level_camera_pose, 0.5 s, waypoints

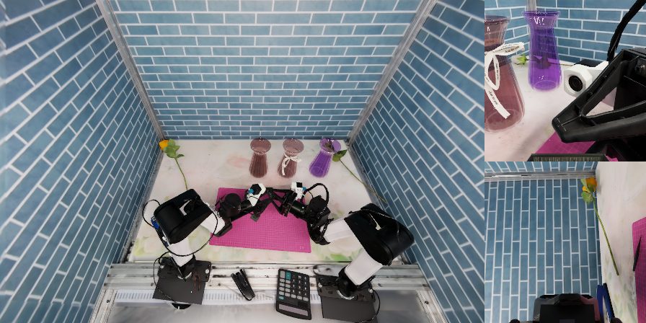R 125 730 422, -83 2 56, 1 100 -2, 55. L 110 732 422, 88 4 48, 48 -1 -88, 35. Camera 887, 0 77 64, 100 0 0
R531683355417502556501600498055 L527683356588504548548499412035

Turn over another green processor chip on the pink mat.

R537687355416507554511599504056 L511699346579537549555492417000
